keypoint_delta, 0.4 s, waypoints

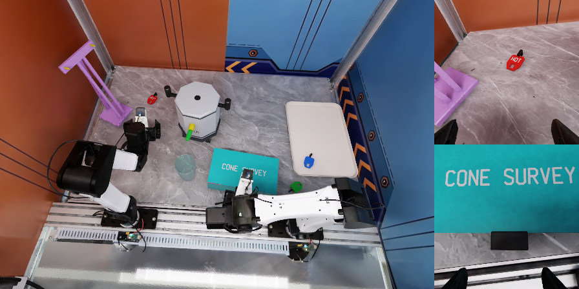R 94 796 212, 6 83 55, 98 5 -18, 69. L -293 831 539, -15 36 92, 98 17 10, 92. Camera 913, 2 89 46, 100 -2 0

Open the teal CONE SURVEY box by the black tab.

R501497499513500502505493504 L500500500
